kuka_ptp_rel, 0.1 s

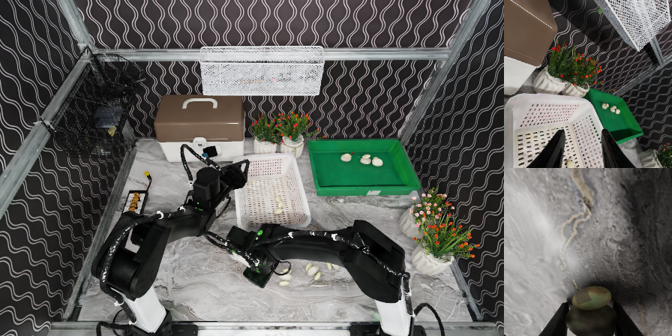R joints 64 116 80 -52 1 7, 166 33 19, 2 3 -100, 84 -54 0, 43. L joints -23 98 47 44 8 -42, 450 91 196, 85 -51 -13, -30 -68 67, 37. Camera -124 56 884, 63 0 -78, 0 -100 0

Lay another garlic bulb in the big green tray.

R: PTP_REL {A1 -1.93, A2 -1.62, A3 2.14, A4 -3.05, A5 -1.58, A6 1.46}
R: GRIP(33.7)
L: GRIP(37.6)
